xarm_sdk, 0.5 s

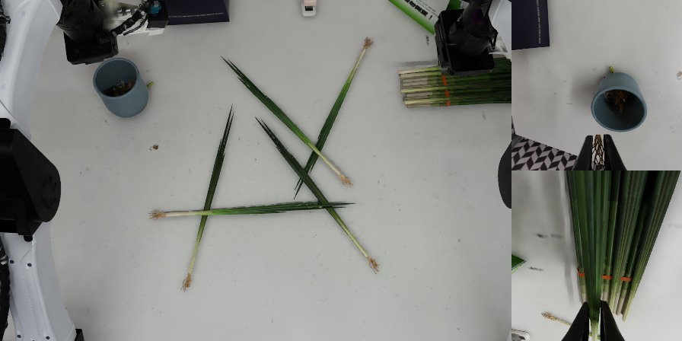R 508 -247 59, 9 8 -99, -99 -13 -10, 7. L 487 292 140, 21 -1 -98, -96 -21 -20, 12. Camera 12 -1 876, 35 7 -93, 4 -100 -6
right.set_servo_cartesian([508.5, -247.3, 58.7, -174.2, 3.9, -81.9])
right.set_gripper_position(62)
left.set_servo_cartesian([486.6, 292.1, 140.4, -168.5, -3.0, -78.2])
left.set_gripper_position(109)

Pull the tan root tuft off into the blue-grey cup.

right.set_servo_cartesian([510.1, -251.6, 40.1, -175.4, 2.9, -83.0])
right.set_gripper_position(32)
left.set_servo_cartesian([471.4, 295.0, 136.6, -172.2, -1.8, -78.9])
left.set_gripper_position(93)
